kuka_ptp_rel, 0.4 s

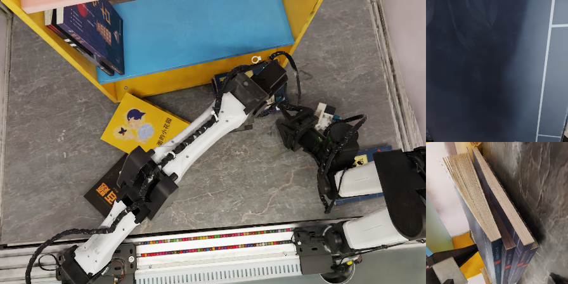R joints 2 105 11 70 -29 87, 332 -211 41, 78 51 -36, -38 -6 -92, 70. L joints -51 149 138 -69 -16 36, 373 -83 33, 30 6 -95, -95 -6 -30, 86. Camera 142 -7 756, 18 -1 -98, -9 -100 0

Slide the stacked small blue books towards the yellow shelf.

R: PTP_REL {A1 0.30, A2 0.47, A3 1.62, A4 -1.32, A5 -0.08, A6 0.02}
R: GRIP(68.5)
L: PTP_REL {A1 0.15, A2 0.68, A3 3.50, A4 -2.56, A5 -0.41, A6 -0.10}
L: GRIP(85.6)
